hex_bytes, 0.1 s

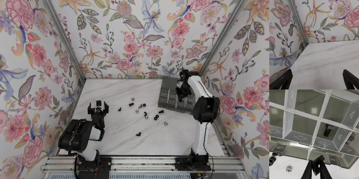R 357 771 562, 1 100 2, 100 -1 1, 15. L -272 747 488, -29 5 96, 94 23 27, 95. Camera 890, 0 77 64, 100 0 0

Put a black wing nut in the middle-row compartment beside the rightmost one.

88885584F7F480C875FFF800800800800800800000
